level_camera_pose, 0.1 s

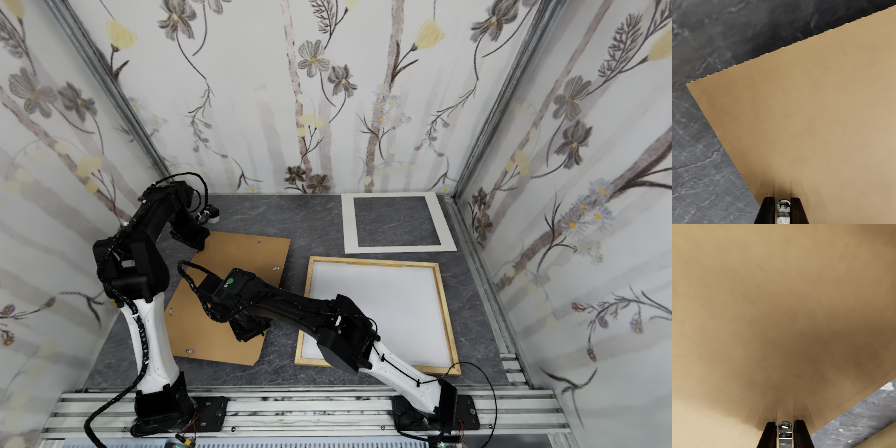R -203 751 245, 1 100 0, 81 -1 58, 8. L -453 749 514, 0 100 1, 90 1 -44, 8. Camera 803, 0 77 64, 100 -1 0
R449688311501600500581499558008 L387687379500600501590501456008

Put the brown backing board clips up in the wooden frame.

R449686311500600500581500558000 L387687378500600501590501456000
